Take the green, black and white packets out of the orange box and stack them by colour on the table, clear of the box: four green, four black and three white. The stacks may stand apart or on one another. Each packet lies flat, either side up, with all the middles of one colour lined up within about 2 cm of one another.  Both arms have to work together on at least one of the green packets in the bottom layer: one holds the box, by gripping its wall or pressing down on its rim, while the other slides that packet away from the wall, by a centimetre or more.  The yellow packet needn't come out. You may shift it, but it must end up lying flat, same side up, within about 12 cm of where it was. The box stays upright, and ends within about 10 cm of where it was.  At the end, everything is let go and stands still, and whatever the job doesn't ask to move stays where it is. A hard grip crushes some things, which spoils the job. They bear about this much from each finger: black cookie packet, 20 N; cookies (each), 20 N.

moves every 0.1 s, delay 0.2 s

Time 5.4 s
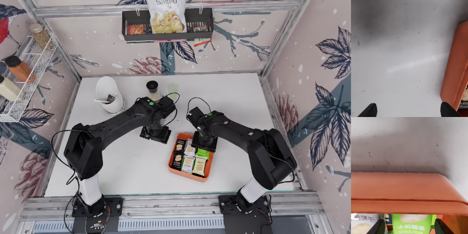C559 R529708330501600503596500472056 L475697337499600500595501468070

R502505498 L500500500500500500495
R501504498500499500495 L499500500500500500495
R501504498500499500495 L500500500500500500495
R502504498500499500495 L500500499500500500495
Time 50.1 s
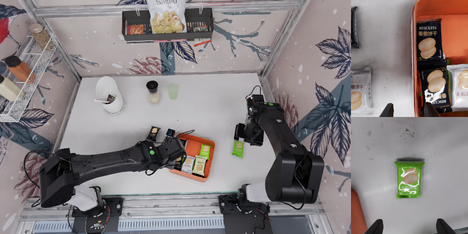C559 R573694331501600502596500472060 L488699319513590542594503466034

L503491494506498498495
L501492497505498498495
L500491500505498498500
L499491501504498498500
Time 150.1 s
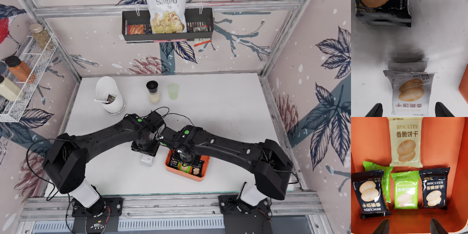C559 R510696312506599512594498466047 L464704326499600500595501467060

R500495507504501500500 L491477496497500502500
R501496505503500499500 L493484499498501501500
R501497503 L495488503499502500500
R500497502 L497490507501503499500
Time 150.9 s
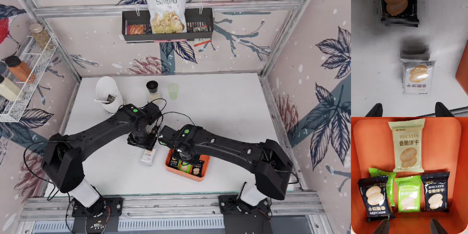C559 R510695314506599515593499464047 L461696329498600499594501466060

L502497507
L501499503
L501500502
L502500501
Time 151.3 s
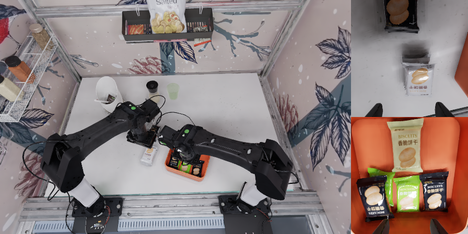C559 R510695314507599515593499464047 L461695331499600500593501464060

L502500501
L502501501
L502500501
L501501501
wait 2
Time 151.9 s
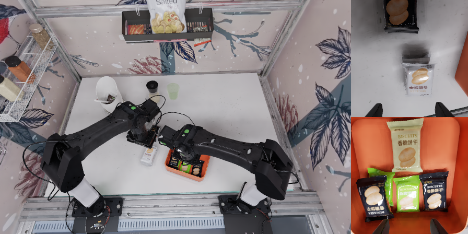C559 R510695314507599515593499464047 L461694331500600500593501463060

hold
R498510498
R497519496500498501500
R494526498500498502500 L501500501500500500495
R491530498501498503500 L501500501500500500495
R490528500501498503500 L500500501500500500495
R492527499501498503500 L500499501500500500495
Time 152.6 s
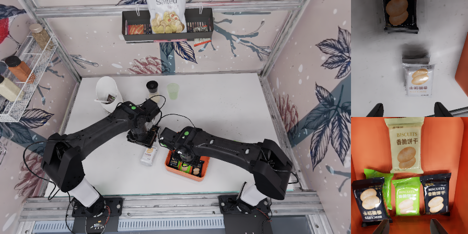C559 R510700314507599515594499465047 L461695331499600500593501463055

R495525499 L500499500500500500495
R497524498 L500499500500500500495
R498522498500499500500 L500500500500500500495
R498520497 L500500500500499500495
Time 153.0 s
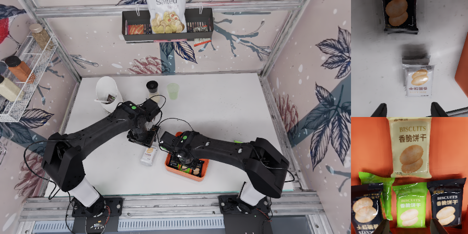C559 R509707314505599516594501465047 L462695331499600500593501463048

R499518497 L500500500500500500495
R500517497 L500500500500500500495
R501515497 L500500500500500500495
R501515497 L500500500500499500495
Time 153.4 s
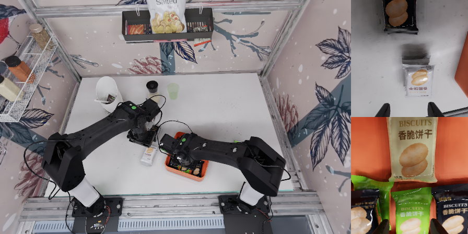C559 R509710314505599516594501465047 L462695331499600500593501463040

R502512496499499499500 L500500500500499500495
R503510496 L500500500500500500495
R503508496 L500500500500500500495
R503507496 L500500500500500500495
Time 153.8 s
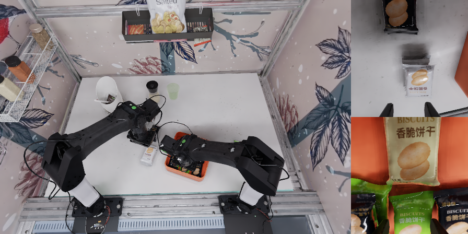C559 R509712314505599516594501465047 L462695331499600500593501463033

R503507496 L500500500500500500495
R503507496 L500500500500500500495
R503506496498499499495 L500500500500500500495
R502504497499499499495 L500500500500500500495
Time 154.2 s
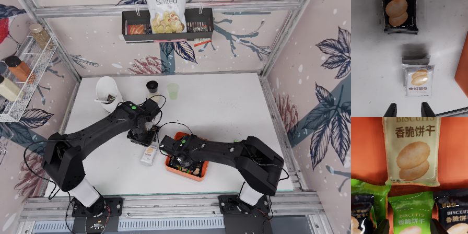C559 R509713314505599516594501465047 L462695331499600500593501463027

R500502498499499499495 L500500500500500500495
R499501498499500500495
R500501499499500500495
R500501499499500500495
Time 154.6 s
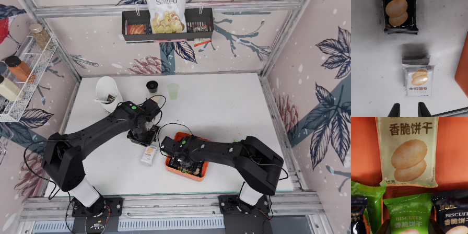C559 R510714313506599516594500466039 L462695331499600500593501463020

R500500499499500500495
hold
hold
hold
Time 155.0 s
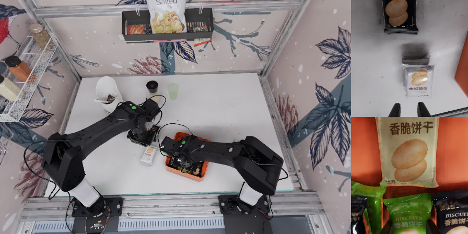C559 R510714313506599516594500466036 L462695331499600500593501463020

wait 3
R501489501
R501478502
R506464501499500498500
R510453501500500497500
R511456500500500497500
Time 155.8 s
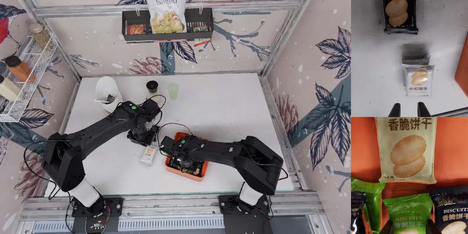C559 R510711312507599513594497467036 L462695331499600500593501463020

R522456500
R531459501500501497500
R537456502500501497500
R527463503
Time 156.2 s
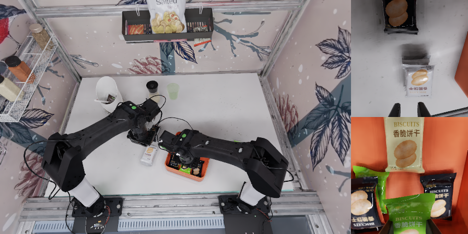C559 R513701312510599511594494467036 L462695331499600500593501463020

R530473509503499502500
R536484514505499504500
R538488516505500505500
R539492513505498504500
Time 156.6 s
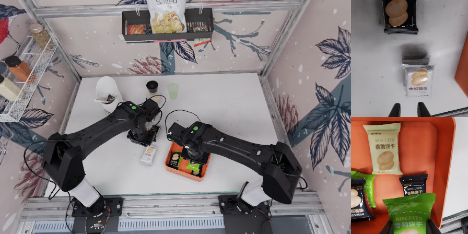C559 R522693315509599510594495465036 L462695331499600500593501463020

R537494512505496503500
R541498510504495502500
R531496509504496501500
R530497510504495501500 L507500497500500502500
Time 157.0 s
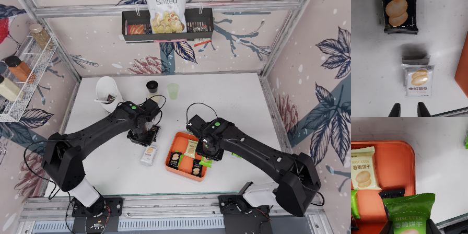C559 R538692318508599511593497463036 L462695331499600500593501463020

R532498510504494501500 L514501494501500503500
R541500511504495501500 L520502491501499505500
R532498509505495501500 L515503490501500505500
R530497510505493501500 L518503489502499507500
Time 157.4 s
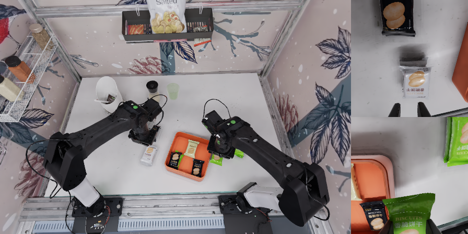C559 R548693320508599510593497464036 L465695331499600501593501463020

R532499511505493501500 L522502488503498509500
R541500512505494501500 L530503486504498511500
R530499510506494501500 L522503488503498510500
R523497509506493500500 L518503488503497511500
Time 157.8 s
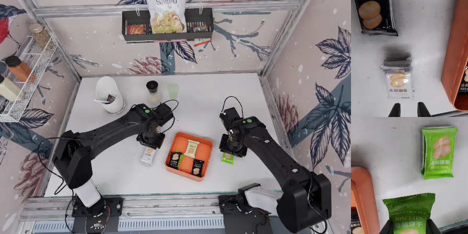C559 R562695322507599510594497465036 L476696327493600503592507462020

R518497509506493500500 L516502488503496511500
R520497510506495500500 L518502488504497511500
R519497509505496500500 L516503486503498510500
R513497508505496499500 L507502489502498510500
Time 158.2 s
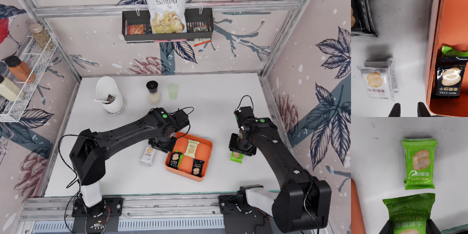C559 R568695323506599511595498469036 L485696324487599505592514463020

R507497506505496499500 L503501493502498509500
R503497506504498499500 L501501494502498508500
R503497505504499500500 L502501493502499508500
R503497505504500500500 L502502492502500508500
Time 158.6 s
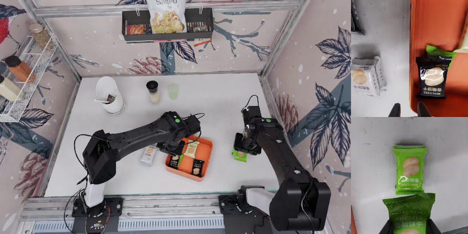C559 R570695323505599511596498472036 L488696323483598506592518465020

R503497505504501500500 L502502493502500507500
R502497505504501499500 L500502493502500507500
R501497504504501499500 L500501493502500507500
R501497503503501499500 L499501494502500507500
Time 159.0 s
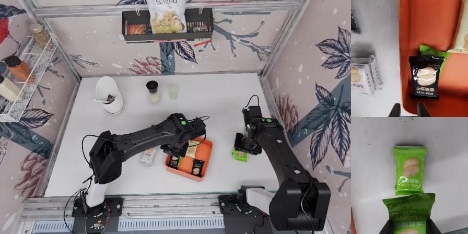C559 R570695324505599512596499472036 L491697321480598507591521465020

R501498502 L497501495502500506500
R501499501 L494501496501500506500
L493501497501500505500
L494501497501501505500
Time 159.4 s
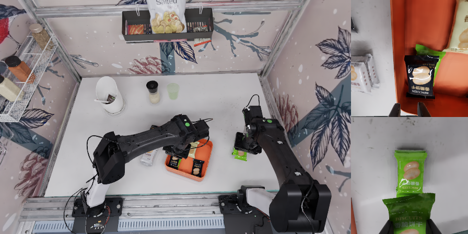C559 R570694324505599514596499472036 L492697321479597508591522466020

L494501498501501505500
L495502498501501504500
L497501498500501503500
L498500499
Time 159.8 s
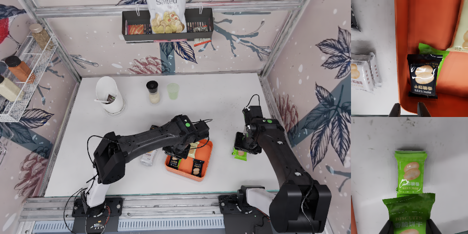C559 R570694324505599515596499472036 L491697320476597508591525466020

hold
hold
hold
hold
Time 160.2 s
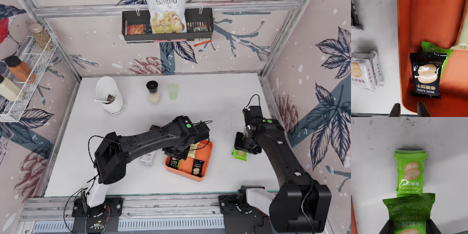C559 R570694324505599515596499471036 L491697320474596508590527465020

R505508511 L502511499
R508515520 L503521498
R507515520 L503522498
R506517522502498500500 L504523500501500499500
R504514522505497500500 L505518502
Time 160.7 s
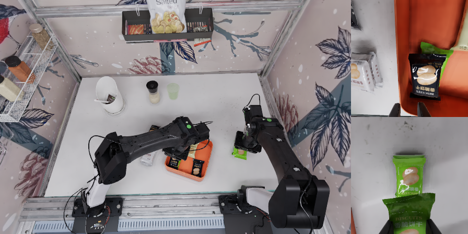C559 R572698328505599513595499469036 L491700319474596508590527465020

R504516521505497500500 L505515503502500497500
R502515519504497500500 L504514503501500497500
R501510515503497500500 L503511502
R500509509 L501511501
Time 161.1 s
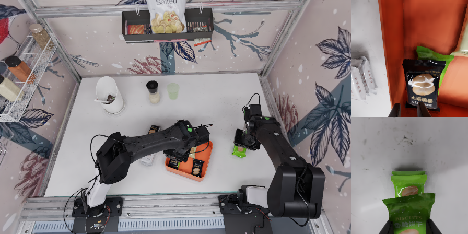C559 R573702332506598517595499470036 L492704320475596509590526465020

R500509503500498500500 L499511501
R499511499 L497513500
R499511498497498501500 L497512501
R499509497497498501500 L497511500500500500500
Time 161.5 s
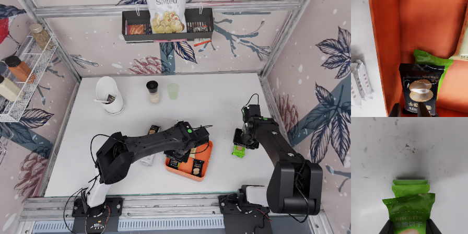C559 R573704334506598519596500470036 L492706320476597509590526465020

R499507496496498501500 L496510500499500501500
R499505496497498501500 L496509500
R499504497497498501500 L497508500
R499504497497498501500 L497507500
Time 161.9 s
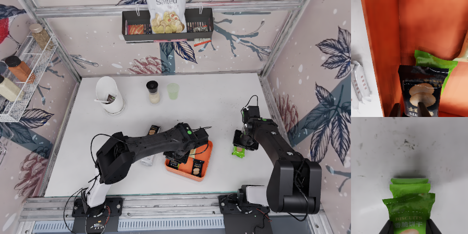C559 R573705333506598517596499470036 L491708320475596509590526465020

R499504497497498501500 L497507501
R499504497497498501500 L497506501
R499504497497498501500 L497506501
R499503497497499501500 L498505500
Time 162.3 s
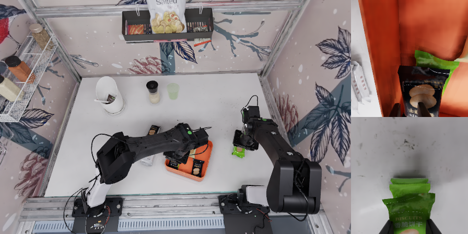C559 R573705333506598517596499471036 L491708320475596509590527465020

R499502498 L498503500
L498502500
L499501499
L499501499
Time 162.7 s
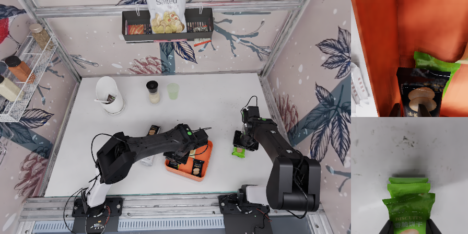C559 R574707332506599515596499472036 L491709320475596509590526465020

hold
R500499502
R500499502
R499499502
R499498502
R499498502
R500498502
R500499502
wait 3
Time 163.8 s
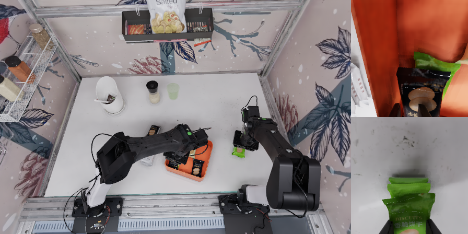C559 R574706332505599515596499472036 L491709320475596509590526465020

R500500500501500500525 L499501499
R500500500500500500525 L499502499
R500487499500500500515
R500474499
R500464494498500500500 L501500499
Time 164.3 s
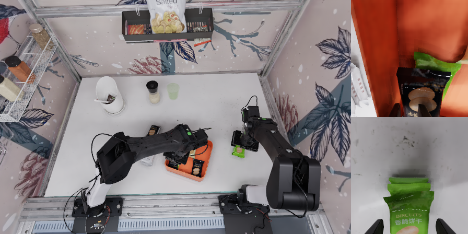C559 R574706333505599515596499472060 L491709319475596509590527465020

R499461485495500500500
R499473488497500500500 L503499498500500500507
R500486494499500500500 L504499498500500501507
R500497496 L505499498500499500511
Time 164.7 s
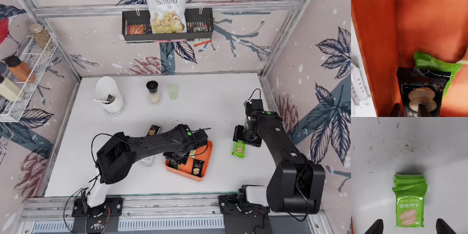C559 R574695333505599515596499472060 L491709320475596509590527465023

R500499498 L508499497499499499507
L508499498499499499511
L507500498500499499507
L506500499500499499505
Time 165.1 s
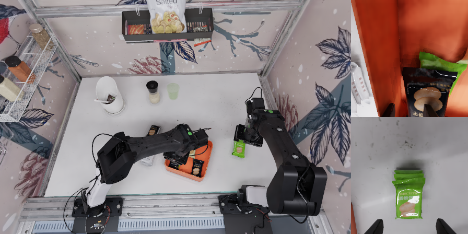C559 R574694333505599514596499472060 L491709319474596509589527465035

L504500499
L506490499
L506481498
L506481499
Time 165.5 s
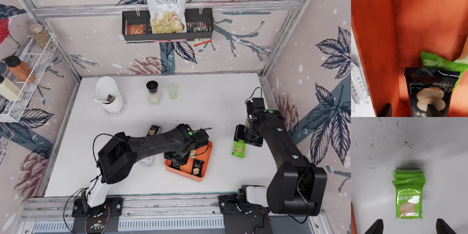C559 R574694333505599515596499472060 L491709319474596508590527465039

L508477498500500494500
L510476497499500491500
L512474497498500488500
L512473499499500488500
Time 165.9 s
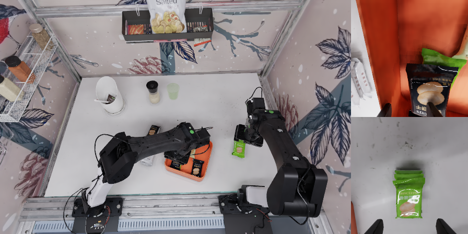C559 R574693333505599515596499472060 L492707318473596506589528465040

L513470501500500487518
L513468501501500486518
L513468502501500486510
L513468503501500486500
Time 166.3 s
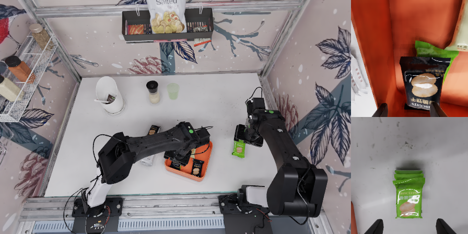C559 R574693333505599515596499472060 L493705316477597503590522464057

L513469504501500486500
L512471505501500486500
L512473505502500487500
L511475506503500489500
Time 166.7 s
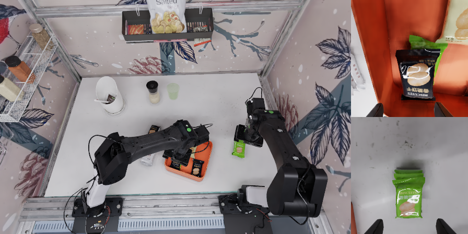C559 R574694333505599515596499471060 L494702315482598500592517463058

L511477506503500490500
L510479506504500490500
L510479507504500491500
L510479507504500491500
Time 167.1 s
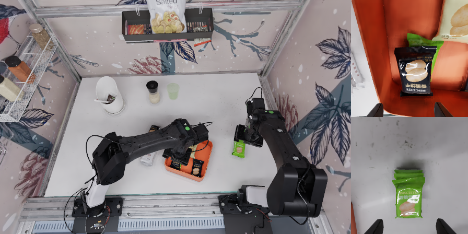C559 R574694333505599515596499471060 L494701315484599499592515463058

L509481506503500492500
L507486505503500494500
L505493503502500496500
L502500501
